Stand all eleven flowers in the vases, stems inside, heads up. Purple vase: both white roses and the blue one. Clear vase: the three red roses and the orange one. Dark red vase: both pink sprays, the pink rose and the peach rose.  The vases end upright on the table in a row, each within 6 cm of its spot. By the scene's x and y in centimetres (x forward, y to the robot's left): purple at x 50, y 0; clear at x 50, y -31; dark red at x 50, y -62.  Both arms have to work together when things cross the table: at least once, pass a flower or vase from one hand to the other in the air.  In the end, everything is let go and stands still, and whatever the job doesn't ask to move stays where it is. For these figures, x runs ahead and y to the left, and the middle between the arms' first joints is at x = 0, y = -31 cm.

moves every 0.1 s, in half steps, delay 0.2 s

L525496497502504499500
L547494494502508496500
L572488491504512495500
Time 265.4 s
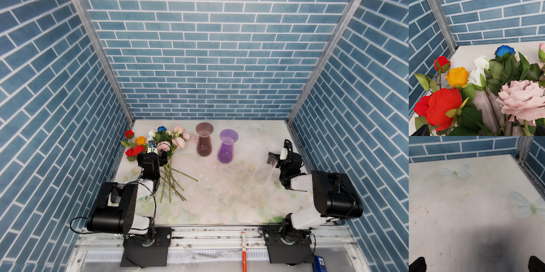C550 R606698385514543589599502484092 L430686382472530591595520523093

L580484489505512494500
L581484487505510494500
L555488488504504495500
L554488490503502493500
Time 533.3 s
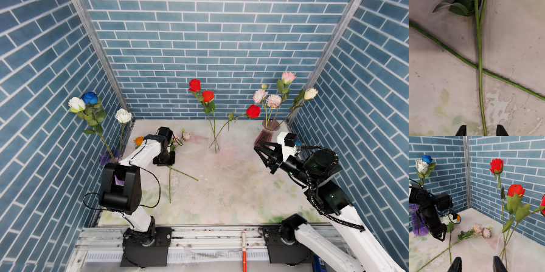C550 R548620341426500567567501574028 L452698366500599517600500502027

L493520500
L493514500
L493510500
L493510497
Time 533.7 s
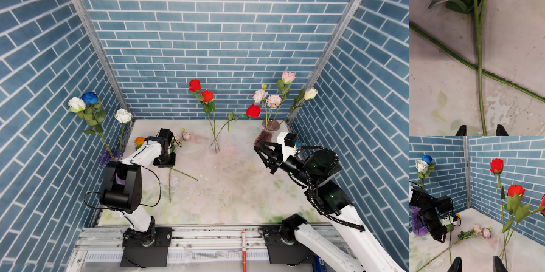C550 R548620341426500567567501574028 L452700366500599517600500502027

L493510497
L492508496
L495506496
L498502497
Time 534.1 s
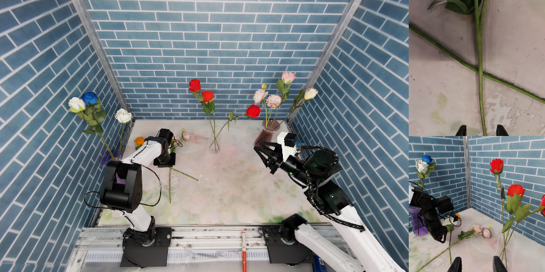C550 R548620341426500567567501574028 L452701366500599516600500502027

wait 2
L501516504500500500500
L502532510502500499500
L502550513
L503554518
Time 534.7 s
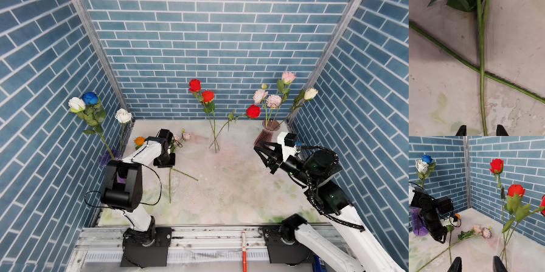C550 R548620341426500567567501574028 L452704366499599515600500503027

L504536519509500499500
L503530522509498499500
L503526522509498499500
L502528520506500498500
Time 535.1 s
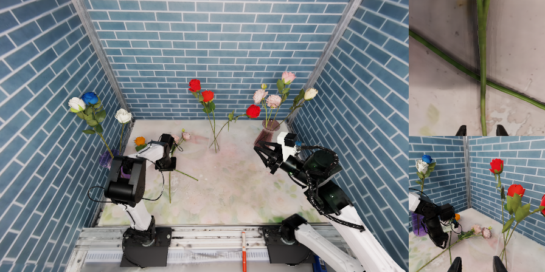C550 R548620341426500567567501574028 L452711366499599514600501503027

L502520513
L501514512
L501512512
L500516510
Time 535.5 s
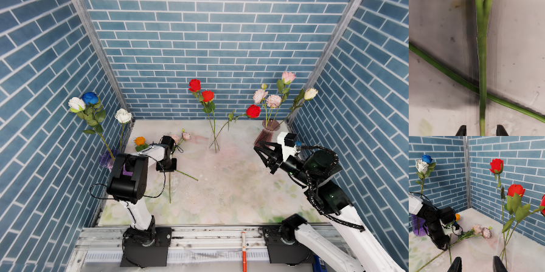C550 R548620341426500567567501574028 L452716367499599515600500504027

L501514509
L500514507500500500500
L500512507
L499512506
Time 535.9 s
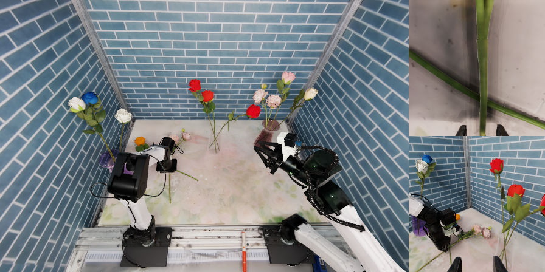C550 R548620341426500567567501574028 L452718368499599515600500504027

L500506507
L500502507
L502500506
L501500504
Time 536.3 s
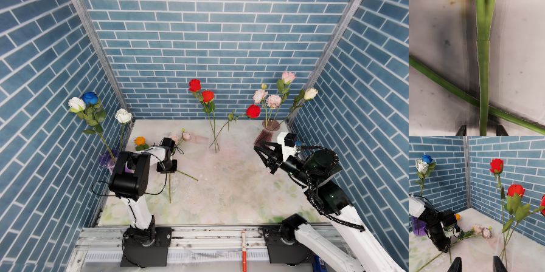C550 R548620341426500567567501574028 L452720368499599514600500504027

hold
hold
hold
hold
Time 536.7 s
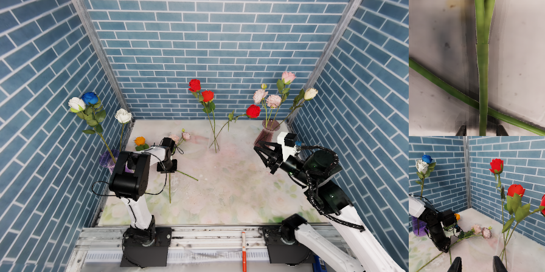C550 R548620341426500567567501574028 L452720368499599515600500504027

hold
hold
R496498501496496505500 L500500500500502500474
R491496501492494510500 L500500500500502500474
R483494504482486520500 L500476500500502500491
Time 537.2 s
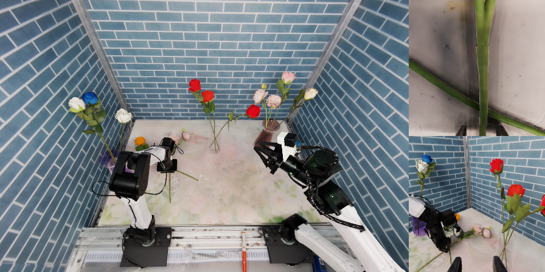C550 R548620341426500567567501574028 L452720368499599515600500504010

R476492507472480527500 L500452500
R475490505471476528500 L501424497
R474486501473476528500 L501398497
R477478494478478528500 L502382499
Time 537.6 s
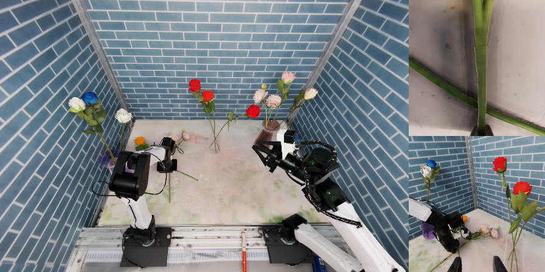C550 R546621342423501563563513577028 L452719368499599514600500504004

R483476490484482523500 L502402499
R485478493484482523500 L503412476504504495497
R485480496484482523500 L504418453503506491497
R480482499480482524500 L508410441507508485497
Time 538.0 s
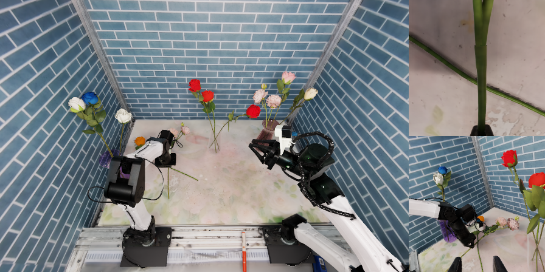C550 R542620343417498556553530580028 L452705368500599516600500504004

R484488499484484519500 L506426452506508488497
R484490499482484520500 L510448437506510484497
R483490497482484520500 L512464423504512481497
R483492500479482522500 L514462408507514475497
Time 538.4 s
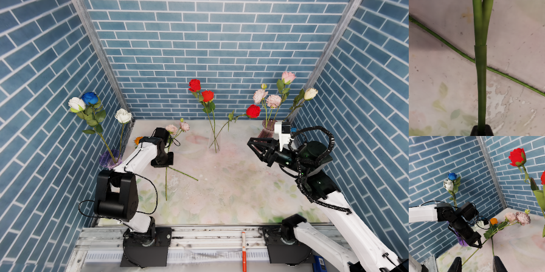C550 R540618343414495550545540580028 L452694363505598520600494502004

R486496500483486517500 L515460431511514480497
R486498500481484518500 L523454438513516476497
R484494499480482521500 L530456435513518474497
R482494498477480523500 L531452425513520469497
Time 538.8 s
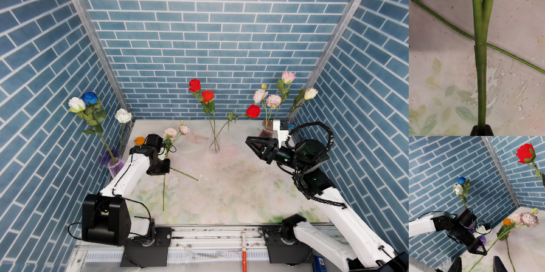C550 R538616344411491545535551579028 L453690351515596523599485498004

R481494501474480525500 L539438427515524465497
R480490499473478528500 L548430435515526463497
R482490498477480526500 L548442447512526468497
R485490496480482521500 L554436455510528466497
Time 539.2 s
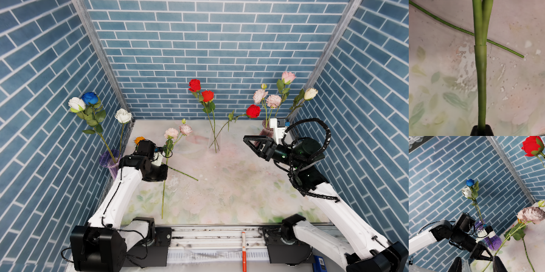C550 R535616346409486539522565573028 L457682340532590529595470489004

R486484490485484520500 L560426463511530463497
R490486490489486515500 L553426475513526466497
R492496491492490510500 L559410486519526465497
R494502495495494506500 L562406488521528464497
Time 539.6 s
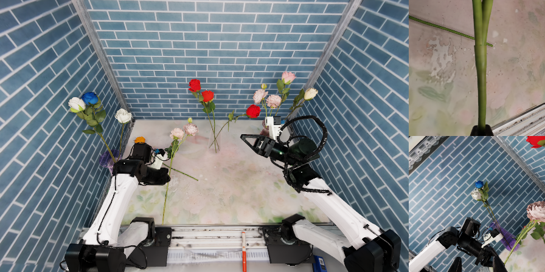C550 R534615346408481535511572568028 L462676335546585526589459480004

R495504493497496502500 L560408492520526466497
R495506496 L564406494519528465497
R496506498 L571406494518532463497
R496506498 L570410495518530466497
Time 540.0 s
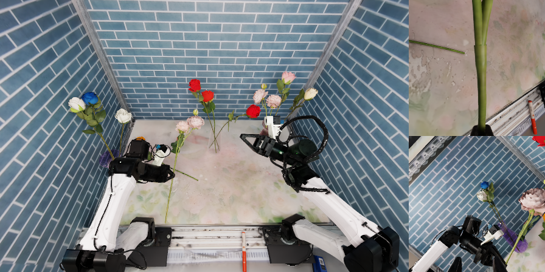C550 R533614346408479533507574567028 L469666335559576527580448470004

R497506499 L573408496519532465497
R497506499 L575406499521530464497
L573406503521528464497
L577400505523530462497
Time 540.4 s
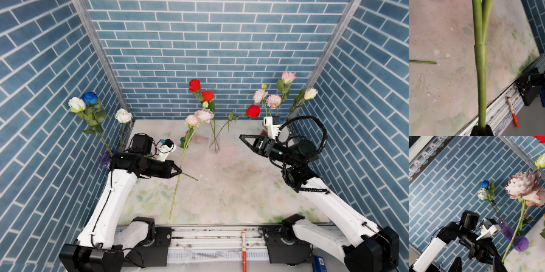C550 R533614346408479532506574567028 L478657335572566521568439459004

L578398507521530461497
L578402507523530462497
L579402506523530462497
L582400506523530462497
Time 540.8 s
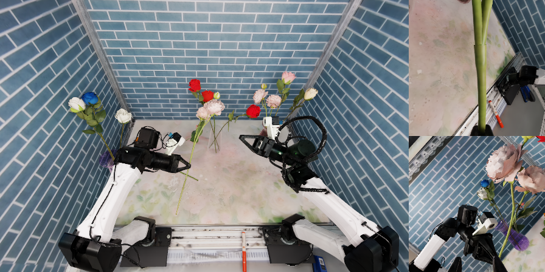C550 R533615345408479532506574567028 L488648336582555514554433449004

L579398506523530462497
L577402505523530462497
L570406503522528465497
L563412500522526468497
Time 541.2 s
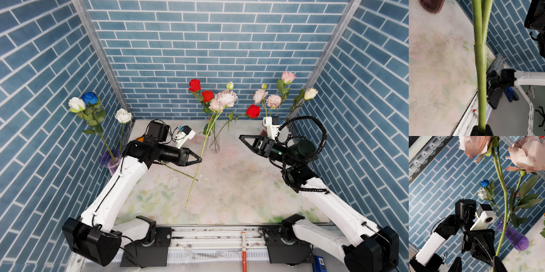C550 R533615345408479532506574567028 L499640338590543506538429441004

L555418498521522471497
L545424495519520475497
L539430493518518477497
L532434490518516480497
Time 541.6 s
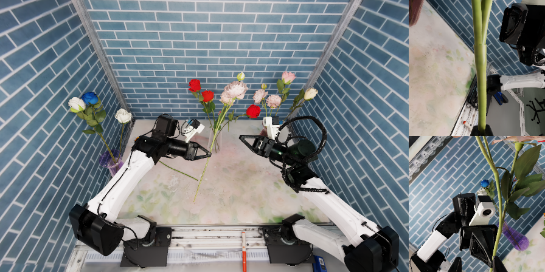C550 R533615345408479532506574567028 L508634340594534499525427436004

L526438489518516480497
L524440488516514481497
L524442488517514483497
L525444487517514483497
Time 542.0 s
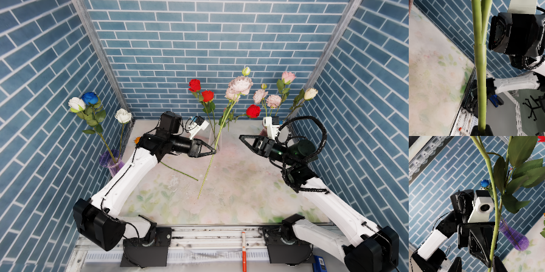C550 R533615345408479532506574567028 L512631341596529495519427434004

L523446487516514484497
L517450486515512487497
L513452486515510487497
L509454484515510487497
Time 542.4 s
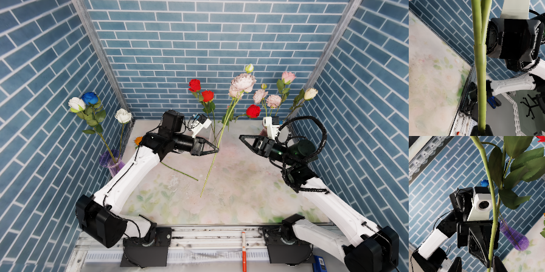C550 R533615345408479532506574567028 L514629342596527493515428433004

L507456483514510488497
L507458483515510490497
L507460483515508490497
L505464487513508491497
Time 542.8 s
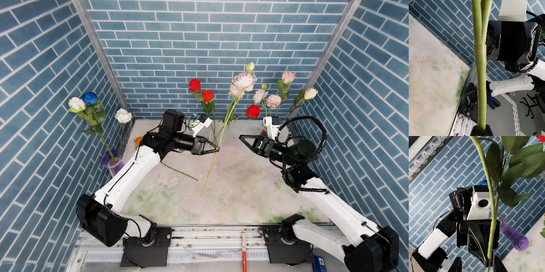C550 R533615345408479532506574567028 L515628342596526492514428432004

L503476491510504493497
L500484493507502495497
L499490496
L497494495
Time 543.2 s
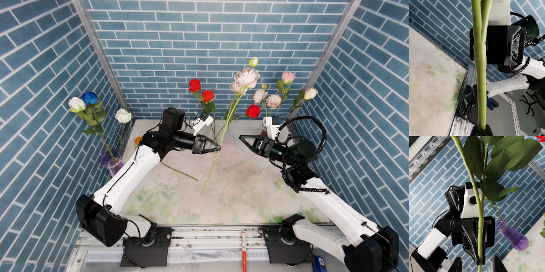C550 R533615345408479532506574567028 L516624341597523490509430429004

L498496497
hold
hold
hold
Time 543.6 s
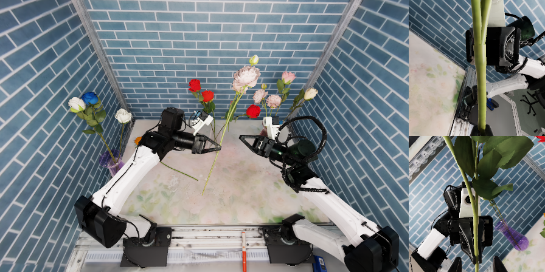C550 R533615345408479532506574567028 L516623340597522490508432427004

hold
R489494505
R475492510
R457484515
R452470521
R467468518504506502500
